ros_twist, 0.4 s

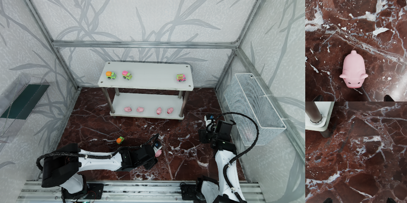R 278 -345 139, 69 6 -72, 8 -100 0, 53. L 172 -56 52, 42 -49 -77, -78 -63 -2, 60. Camera -110 -52 894, 62 0 -78, 1 -100 0

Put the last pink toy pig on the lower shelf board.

right_twist: {linear: {x: 0.000, y: 0.000, z: 0.000}, angular: {x: 0.00, y: 0.00, z: 0.00}}
right_gripper: {position: 0.053}
left_twist: {linear: {x: 0.032, y: -0.040, z: -0.075}, angular: {x: 0.04, y: 0.02, z: 0.00}}
left_gripper: {position: 0.060}
